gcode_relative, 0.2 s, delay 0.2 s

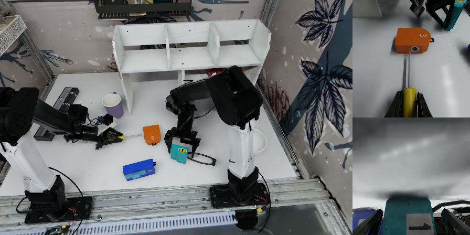R 177 -115 29, -49 15 -86, -33 -94 2, 85. L 271 136 24, 11 -86 -49, -99 -13 1, 19. Camera -227 -69 712, 65 -5 -76, -8 -100 -1

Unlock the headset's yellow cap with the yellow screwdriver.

T1 G91 G1 X6.1 Y-1.9 Z18.2 A0.0 B0.0 C0.0 S86.0
T2 G91 G1 X0.0 Y0.0 Z0.0 A0.0 B0.0 C0.0 S0.0
